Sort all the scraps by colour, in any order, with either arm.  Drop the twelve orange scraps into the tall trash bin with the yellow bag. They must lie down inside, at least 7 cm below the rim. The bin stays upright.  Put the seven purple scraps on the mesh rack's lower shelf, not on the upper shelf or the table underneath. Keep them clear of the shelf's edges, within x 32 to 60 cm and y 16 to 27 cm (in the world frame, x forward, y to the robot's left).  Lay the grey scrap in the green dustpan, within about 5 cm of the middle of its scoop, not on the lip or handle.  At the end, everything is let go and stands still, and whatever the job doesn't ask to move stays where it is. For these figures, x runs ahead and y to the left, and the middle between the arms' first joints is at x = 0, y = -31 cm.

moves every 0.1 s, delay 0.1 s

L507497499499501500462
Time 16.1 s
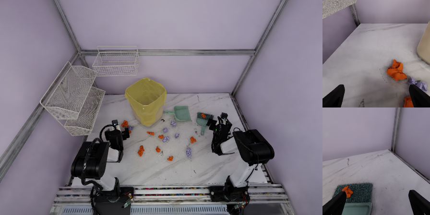C551 R599699393532516593595499468094 L428710377472539588596511525093

L514493498497503500462
L523489495495505500480
L530485493494506501500
L533489488492506501500
L534496483489506502500
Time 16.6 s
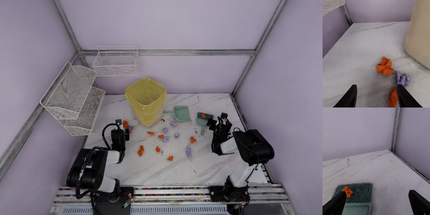C551 R599699393532516593595499468094 L437707375480543588598512517056

L532503476487506502500
L530505474487506503500
L528504472488506503500
L528503472488506504500
L528500472489506504500
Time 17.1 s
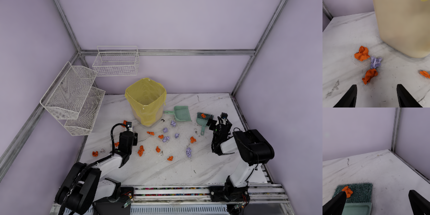C551 R599699393532516593595499468094 L453707366492554584599514501056

L528499472489506504500
L527498472489506504500
L527498473489506504500
L529497476488506504500
L530496479488506505500
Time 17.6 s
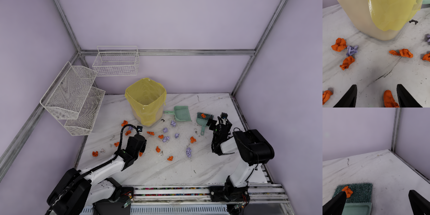C551 R599699393532516593595499468094 L468707356503565576597516483056

L532496484487505505500
L533499487486506507500
L533500492485506507500
L535499495484506506500
L537499500484507505500
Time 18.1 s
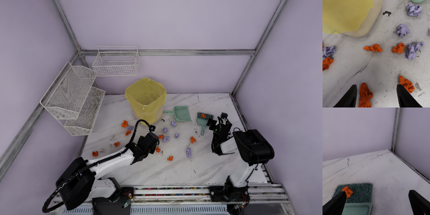C551 R599699393532516593595499468094 L484705353508576564594516469056

L538500502483507505500
L537501504483507505500
L536502505483508505500
L536502505483508505500
L535503505483509505500
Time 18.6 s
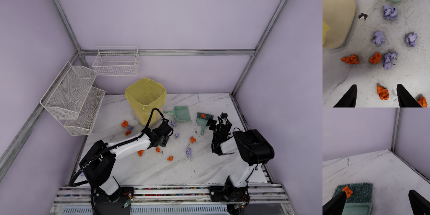C551 R599699393532516593595499468094 L501704358511587548590512459056

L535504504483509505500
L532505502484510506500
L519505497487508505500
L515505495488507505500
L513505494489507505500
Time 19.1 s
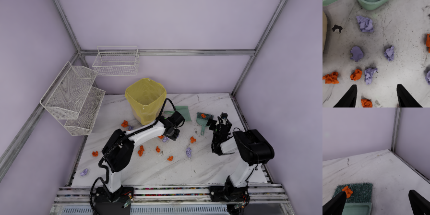C551 R599699393532516593595499468094 L516705364514593533586505450056

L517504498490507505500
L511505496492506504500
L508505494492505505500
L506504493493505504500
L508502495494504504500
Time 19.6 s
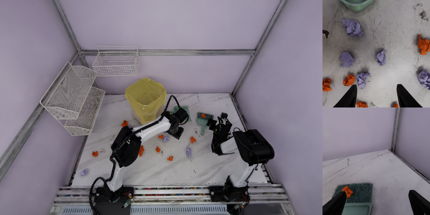C551 R599699393532516593595499468094 L523705366514596525583502445056

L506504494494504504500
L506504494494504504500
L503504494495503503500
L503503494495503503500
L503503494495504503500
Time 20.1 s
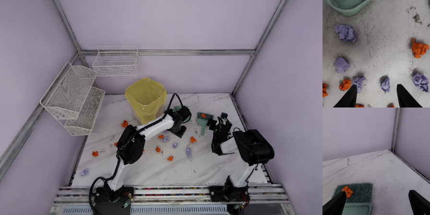C551 R599699393532516593595499468094 L526706367515597521582500443056

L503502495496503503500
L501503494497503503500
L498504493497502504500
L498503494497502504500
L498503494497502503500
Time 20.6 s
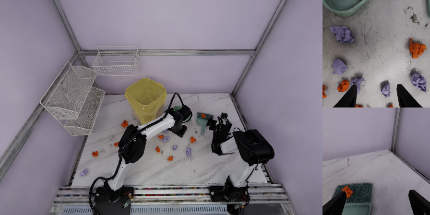C551 R599699393532516593595499468094 L527706367515597519581499442056

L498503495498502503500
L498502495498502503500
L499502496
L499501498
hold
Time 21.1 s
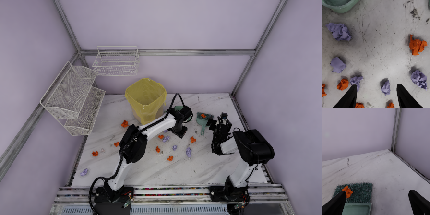C551 R599699393532516593595499468094 L527706366513598516580500440056

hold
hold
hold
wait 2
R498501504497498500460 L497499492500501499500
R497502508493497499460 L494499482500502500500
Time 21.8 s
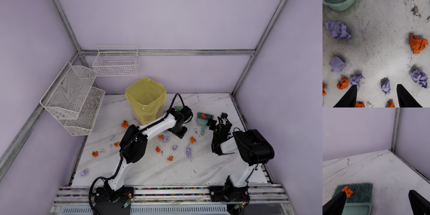C551 R599699393532517593595499468084 L527707365512598516580500440056

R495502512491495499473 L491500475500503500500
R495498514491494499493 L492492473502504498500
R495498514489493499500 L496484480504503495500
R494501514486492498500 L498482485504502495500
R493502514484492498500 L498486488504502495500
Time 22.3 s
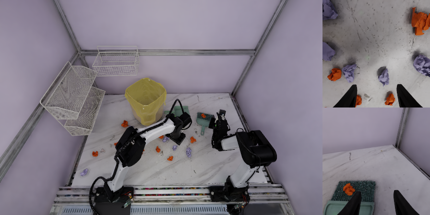C551 R597701397527527593596495474048 L524709356510599513577501437056

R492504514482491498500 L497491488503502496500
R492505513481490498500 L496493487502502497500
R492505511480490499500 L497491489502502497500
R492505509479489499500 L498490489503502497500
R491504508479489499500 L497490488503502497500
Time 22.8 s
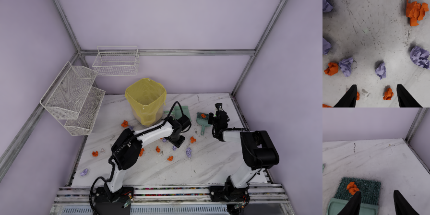C551 R594702404518545588598489485048 L522709352511599513576500435056

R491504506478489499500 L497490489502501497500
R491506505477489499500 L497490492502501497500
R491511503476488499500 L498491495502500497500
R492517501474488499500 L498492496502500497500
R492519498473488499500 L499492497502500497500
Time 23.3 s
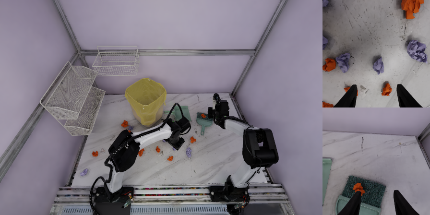C551 R591698410508562578599486500048 L522708349512598513575500433056

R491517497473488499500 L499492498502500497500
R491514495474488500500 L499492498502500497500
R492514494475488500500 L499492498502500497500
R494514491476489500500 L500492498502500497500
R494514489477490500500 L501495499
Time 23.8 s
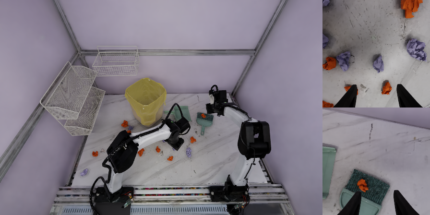C551 R588699415501579561598486516048 L521707348513598514575500433056

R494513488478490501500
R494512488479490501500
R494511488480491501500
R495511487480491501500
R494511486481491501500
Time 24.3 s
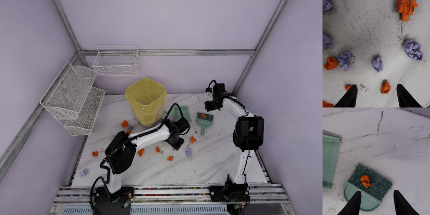C551 R586700417496589545595490528048 L521706348515598516574499433056

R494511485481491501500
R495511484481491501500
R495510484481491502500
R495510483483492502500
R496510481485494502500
